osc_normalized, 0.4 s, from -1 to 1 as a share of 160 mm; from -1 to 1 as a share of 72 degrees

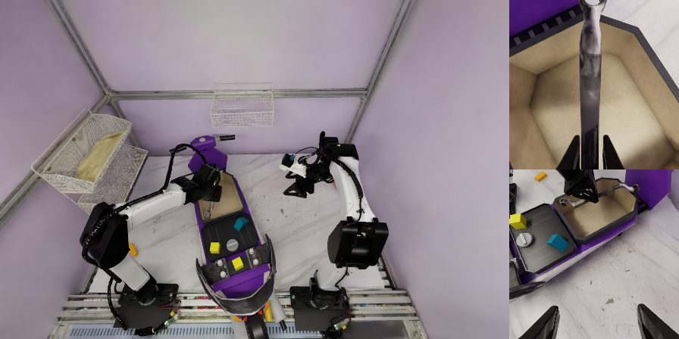R 308 -193 267, 13 71 -69, 98 -19 -1, 71. L 365 103 126, 55 -9 -83, -16 -99 0, 16. Camera -142 -89 869, 65 2 -76, 2 -100 -1

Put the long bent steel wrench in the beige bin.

[0.000, 0.000, 0.000, 0.000, 0.000, 0.000, -0.54, -0.060, 0.027, -0.202, 0.015, 0.053, 0.000, 1.00]
